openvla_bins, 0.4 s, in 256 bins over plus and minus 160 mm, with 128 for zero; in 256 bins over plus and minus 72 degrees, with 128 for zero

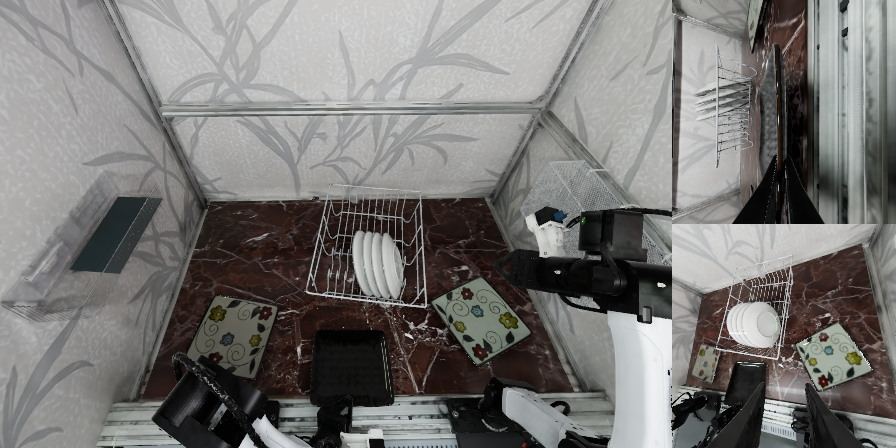R 346 87 612, -26 3 97, 95 19 25, 40. L 28 424 722, 44 -29 85, 1 95 31, 7. Camera 876, 0 -64 -77

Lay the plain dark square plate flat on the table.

128 128 128 128 128 128 109 125 131 137 129 126 129 0
